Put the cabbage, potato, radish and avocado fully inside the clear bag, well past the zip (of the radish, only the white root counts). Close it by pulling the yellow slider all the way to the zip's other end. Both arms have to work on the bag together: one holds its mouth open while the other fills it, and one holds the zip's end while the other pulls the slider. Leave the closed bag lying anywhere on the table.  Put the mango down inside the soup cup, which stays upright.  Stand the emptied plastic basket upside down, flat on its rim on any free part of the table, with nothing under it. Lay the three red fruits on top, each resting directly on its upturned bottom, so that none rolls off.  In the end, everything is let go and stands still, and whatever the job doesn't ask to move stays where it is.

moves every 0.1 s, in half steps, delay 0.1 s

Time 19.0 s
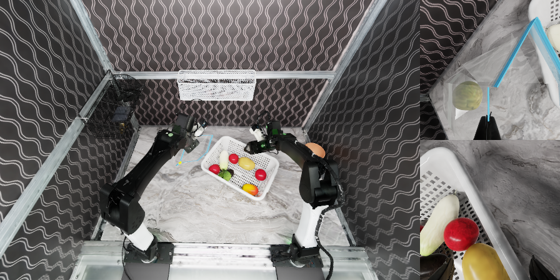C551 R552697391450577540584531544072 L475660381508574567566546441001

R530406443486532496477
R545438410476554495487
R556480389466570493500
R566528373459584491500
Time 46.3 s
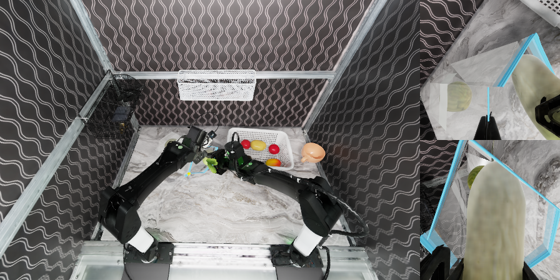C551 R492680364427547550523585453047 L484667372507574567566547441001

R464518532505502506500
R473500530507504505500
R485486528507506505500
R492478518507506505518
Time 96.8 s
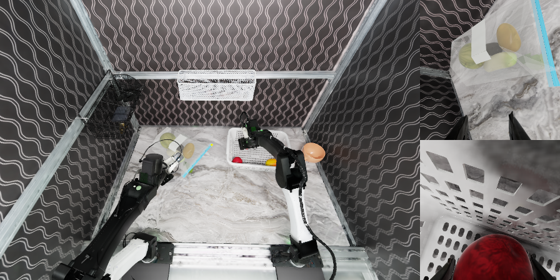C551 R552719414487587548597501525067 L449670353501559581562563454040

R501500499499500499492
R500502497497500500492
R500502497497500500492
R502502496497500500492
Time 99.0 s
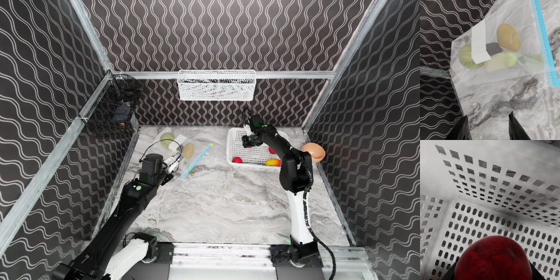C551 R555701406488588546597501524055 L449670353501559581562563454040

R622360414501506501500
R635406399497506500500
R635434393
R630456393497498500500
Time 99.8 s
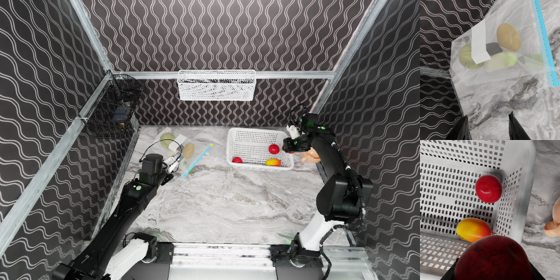C551 R600682377495590544600501509055 L449670353501559581562563454040

R620490412511490501500
R593540429511488501500
R566584451513484499500
R534616480514482498500
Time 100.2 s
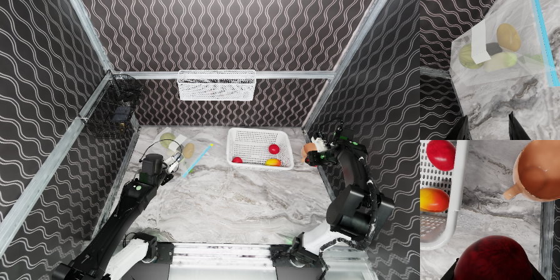C551 R623690359496590543600503503055 L449670353501559581562563454040

R517620506519482497500
R514600528523484495500
R512592537522488494500
R512568537522490494500
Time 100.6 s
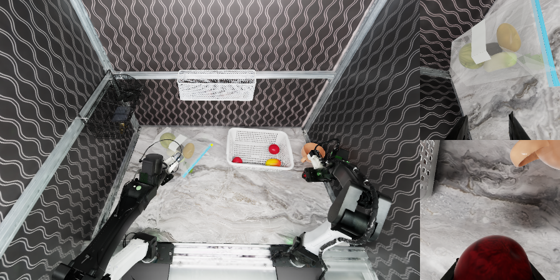C551 R623710355492591542600505508055 L449670353501559581562563454040

R510550534519492494500
R508520533517492495500
R508502530516494497500
R505492523513494499500
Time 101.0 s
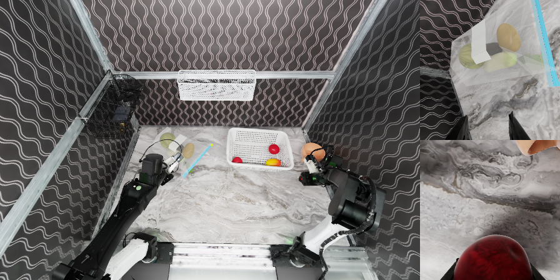C551 R625719357494589545600502510055 L449670353501559581562563454040

R499494517508494500500
R497496511507494502520
R495498510507494502520
R497498508504494502513
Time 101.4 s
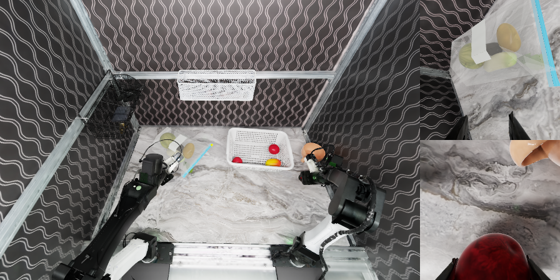C551 R625719358494588548599501510068 L449670353501559581562563454040

R498500504
hold
hold
R500470497
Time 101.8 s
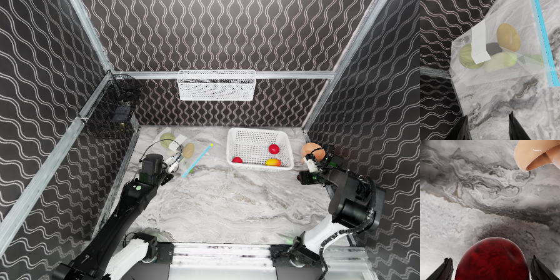C551 R625719359493587549599501513074 L449670353501559581562563454040

R502444493
R502410490
R503378492
R494350497500506500510
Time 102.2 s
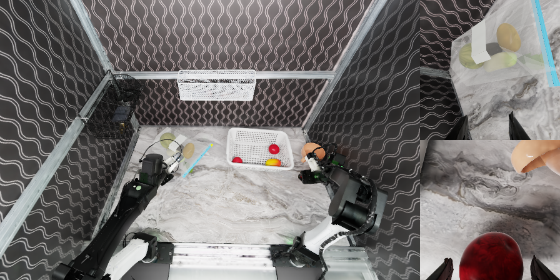C551 R626711359493587549599501513074 L449670353501559581562563454040

R486338496496510504510
R458358514485532508506
R435384527478552509500
R409438542471572510500
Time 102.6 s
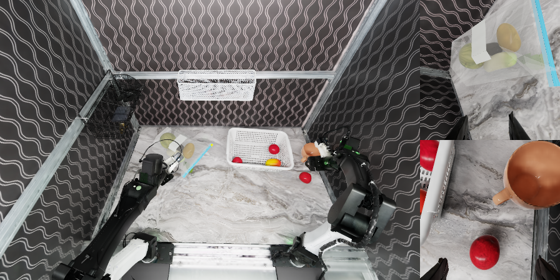C551 R625688365496585552600500507083 L449670353501559581562563454040

R413480550470588508500
R427516553467602506500
R436524555469610501500
R442522561482614495500
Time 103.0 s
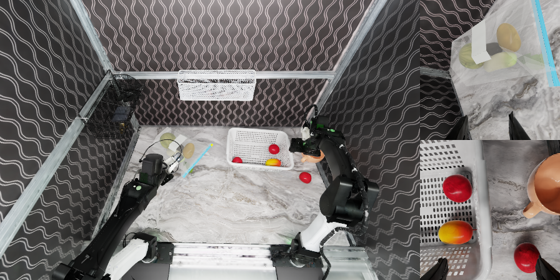C551 R606683378506591541597504477084 L449670353501559581562563454040

R442520564489614488500
R442534558501610483500
R442548558507606478500
R459552538510592475500
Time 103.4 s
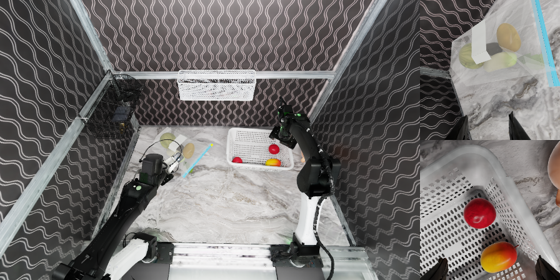C551 R590691397525592530574502433084 L449670353501559581562563454040

R473546530514580474500
R501520501508558476500
R519494488505538479500
R527478476502524482500
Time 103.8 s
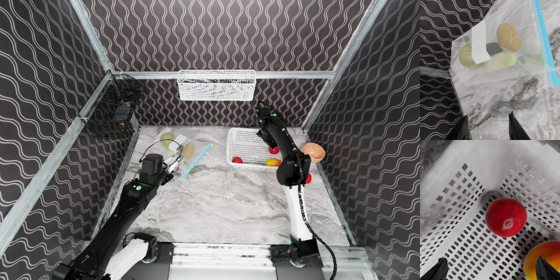C551 R583700404536590526554502416084 L449670353501559581562563454040

R525474477501516483500
R521476481501510486500
R518474484501508486500
R515476487502506487500
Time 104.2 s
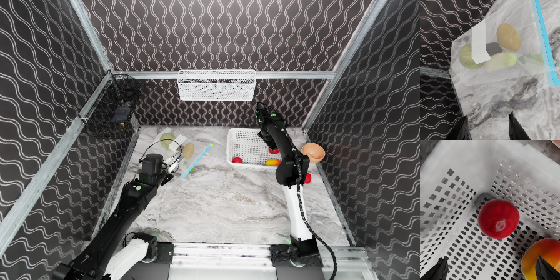C551 R585700402541588523548500412084 L449670353501559581562563454040

R510476491502504490500
R506478495502502493500
R500480500
R497482503
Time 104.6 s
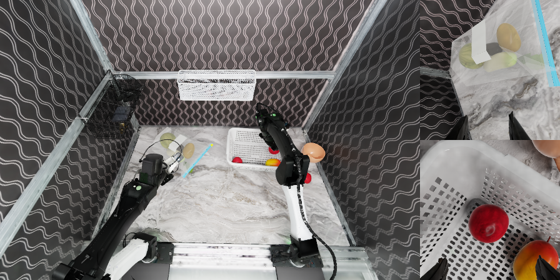C551 R587698400545587521546497411084 L449670353501559581562563454040

R497496503
R497502500
R499504501
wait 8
R504528504
R511552506
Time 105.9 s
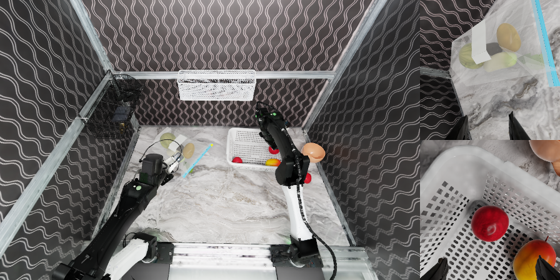C551 R587697401546586522546498411084 L449670353501559581562563454040

R519574509
R526574522508500503500
R528560534514498504500
R533548540514500504500
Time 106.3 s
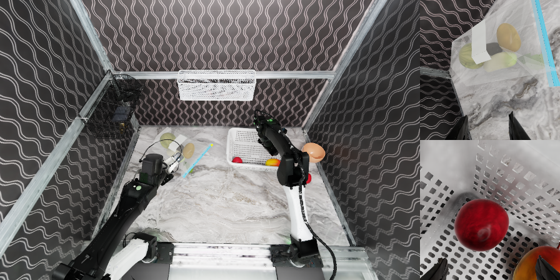C551 R588712399547587517547493412084 L449670353501559581562563454040

R533538540514500504500
R532542536511498503500
R522542521506498503500
R514536512
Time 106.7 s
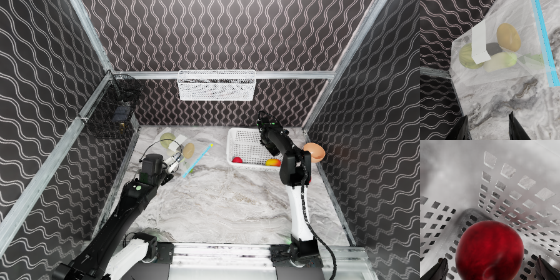C551 R593716403546586522546498411084 L449670353501559581562563454040

R507524510
R505522506
R504522502497498503495
R506522500496498504495
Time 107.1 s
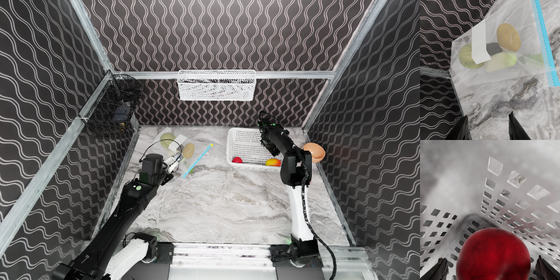C551 R593716405546585525546501411082 L449670353501559581562563454040

R506522497494498503492
R506520497496498501492
R503520497496500501492
R499518496497500500492
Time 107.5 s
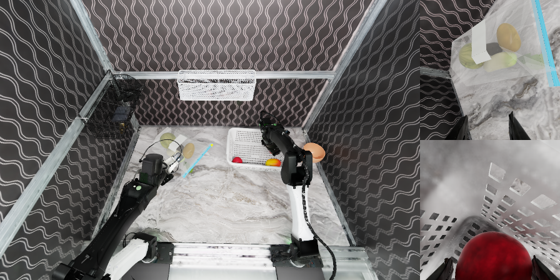C551 R594717405545586524547500412073 L449670353501559581562563454040

R499512499497500500492
R499502499499500499492
R499498501500500500492
R499496501500500500492
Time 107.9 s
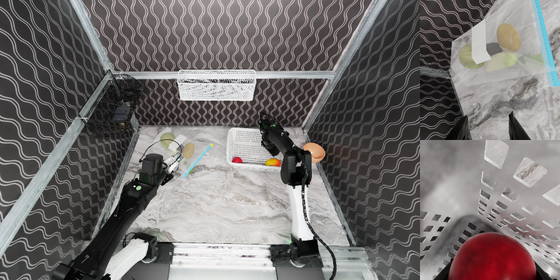C551 R594720404545587523547499412063 L449670353501559581562563454040

R499496501500500500492
R499496501500500500492
R500494500500500500495
R500496500500500500506
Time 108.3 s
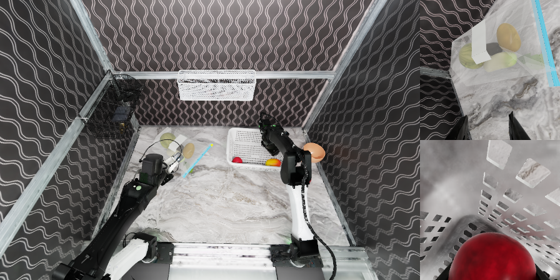C551 R594719404545586523547499412061 L449670353501559581562563454040

hold
hold
hold
hold
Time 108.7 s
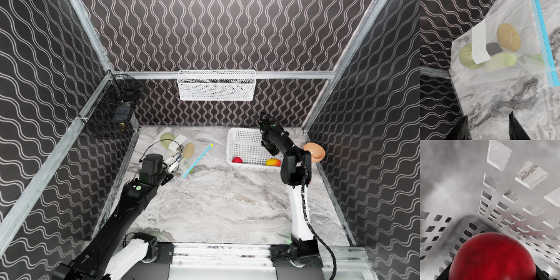C551 R594719404545587523547499412061 L449670353501559581562563454040

hold
R500466500
R500436500
R494396497
R491376487499498499500
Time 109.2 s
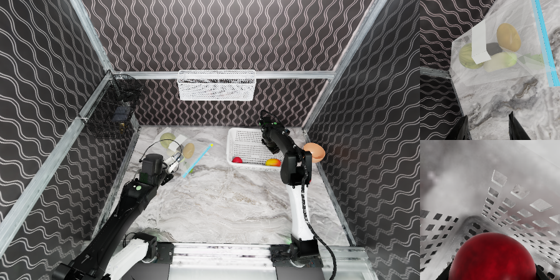C551 R594713405544586524547501412061 L449670353501559581562563454040

R460388453494488500500
R430410420490480498500
R392438390486468496500
R368422396497462500500
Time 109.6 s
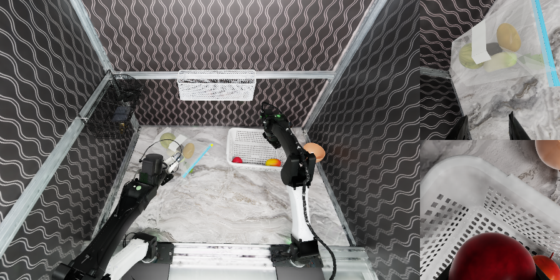C551 R589699400544587524551498414061 L449670353501559581562563454040

R362420404510460502500
R364432413515460505500
R368458412513462505500
R367474413510462505500
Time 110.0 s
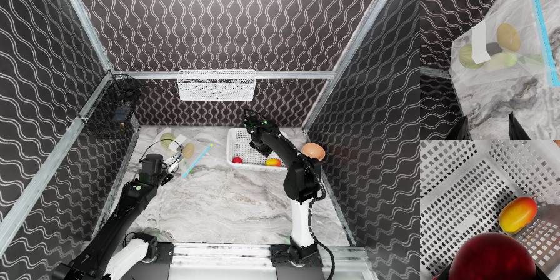C551 R564690379537587532571496430061 L449670353501559581562563454040

R366482411510462505500
R367484407510464505500
R369482406510464508500
R371478406510466508500
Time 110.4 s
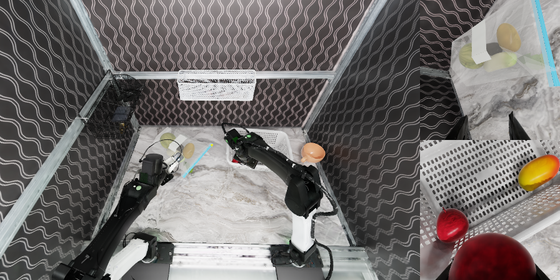C551 R544690366529588538585494447061 L449670353501559581562563454040

R388514415510472508500
R402552422510476508500
R439594448508486506500
R460610474511492506500
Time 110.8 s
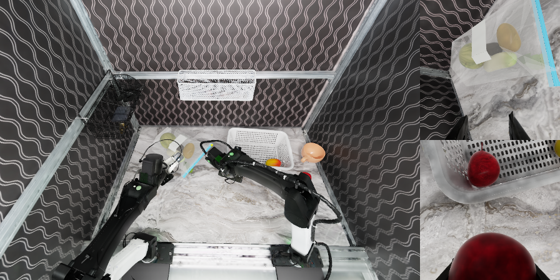C551 R525696350521588543594494466061 L449670353501559581562563454040

R473604500514500509500
R478600512512502510500
R482582516514504509500
R485566513512502508500
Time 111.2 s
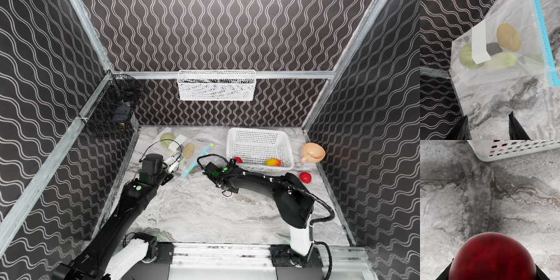C551 R523713347520588543595494468061 L449670353501559581562563454040

R488536511512502508500
R492516510511502506500
R495504507508502503500
R500502503507502502500
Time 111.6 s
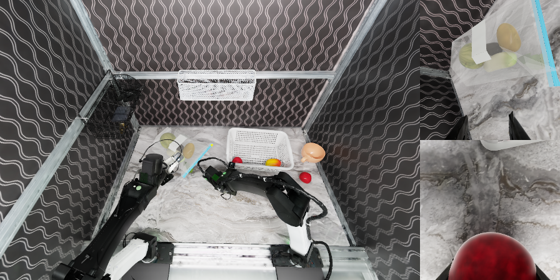C551 R521719348517587546595498468061 L449670353501559581562563454040

R503504500506502500520
R503504500506502500520
R504502499504502499513
hold
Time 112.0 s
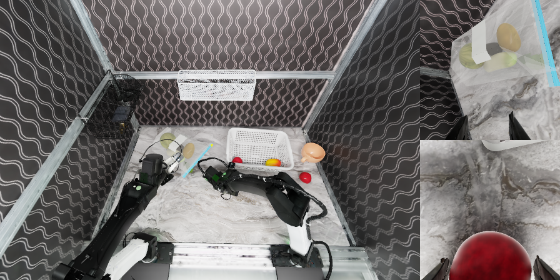C551 R521720348517587546595499468080 L449670353501559581562563454040

hold
hold
R499472496
R498444491
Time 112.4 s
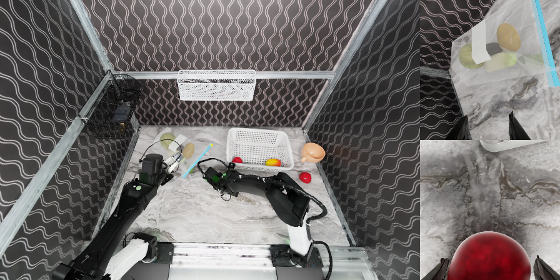C551 R522720348518586547595499467080 L449670353501559581562563454040

R496408490
R495376494
R528366513489484494500
R567376526474466480500
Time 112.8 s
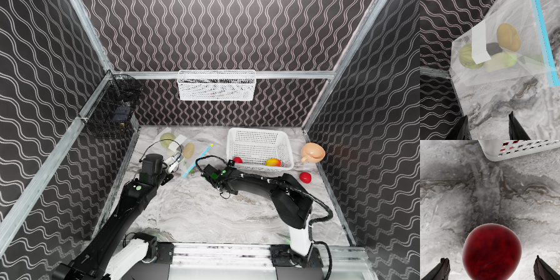C551 R520707348516586548595500469080 L449670353501559581562563454040

R600404533459446470500
R621426538449434462500
R617446531445420466500
R608454526443410473500
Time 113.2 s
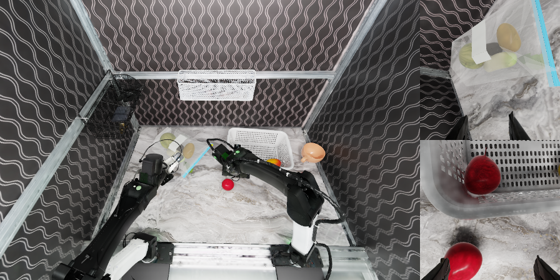C551 R535696357521589540598484486080 L449670353501559581562563454040

R603468528444404483500
R602478532447402492500
R599490534448400499500
R593500537449398503500
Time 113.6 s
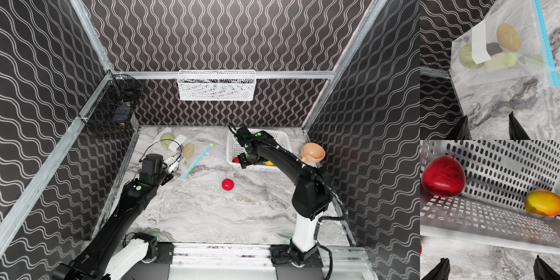C551 R555690365519595526593475526080 L449670353501559581562563454040

R589508538449396506500
R586508535447394507500
R588506534453394508500
R588504528457396509500
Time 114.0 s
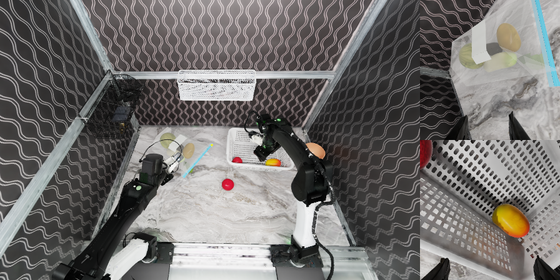C551 R575690378513599511570483570080 L449670353501559581562563454040

R576520515461404511500
R563534507467412514500
R530532489474436513500
R505520482480458513500
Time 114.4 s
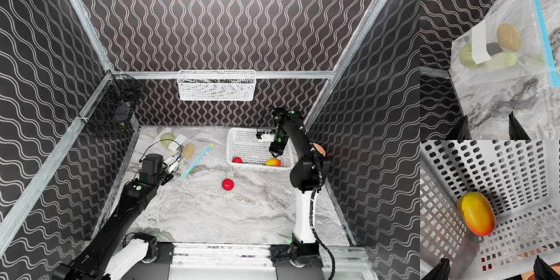C551 R590694383511599501540495591080 L449670353501559581562563454040

R487504482488474514500
R481502485490484512500
R482502486491488514500
R482502486492492512500
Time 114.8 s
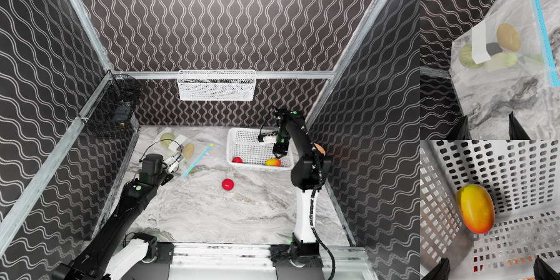C551 R590694383510600500533496594080 L449670353501559581562563454040

R486502488492494510500
R492504491494496508500
R496502496
hold
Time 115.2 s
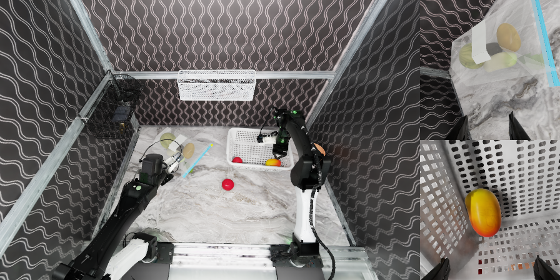C551 R588694382505600497529501596080 L449670353501559581562563454040

hold
hold
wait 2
R500526497499490499495
R499550493493478498495
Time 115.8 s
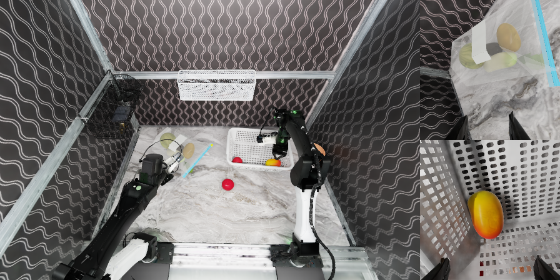C551 R588694381504600496528502596079 L449670353501559581562563454040

R499576490492468500492
R500576497497464500492
R501570504503470500494
R504558510508478500500
